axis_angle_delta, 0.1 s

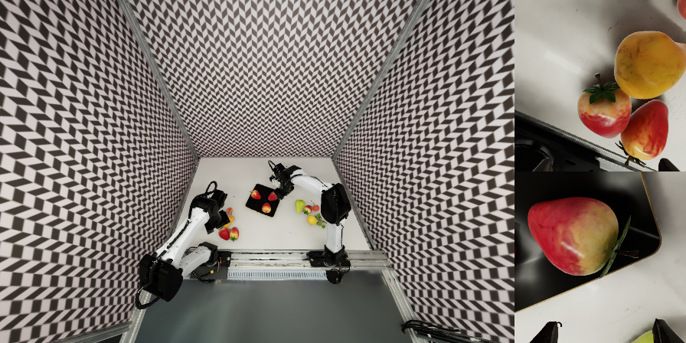R 333 -90 86, 5 3 -100, 65 -76 1, 58. L 134 264 116, 0 0 -100, 51 -86 0, 67. Camera -118 59 882, 63 1 -78, 0 -100 -1

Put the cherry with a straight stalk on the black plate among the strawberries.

right position: -1.1 -3.2 1.9; rotation: 0.32 0.01 -0.95 4.5; gripper: 5.7
left position: 0.0 0.0 0.0; rotation: 0.36 0.91 -0.18 0.1; gripper: 6.9
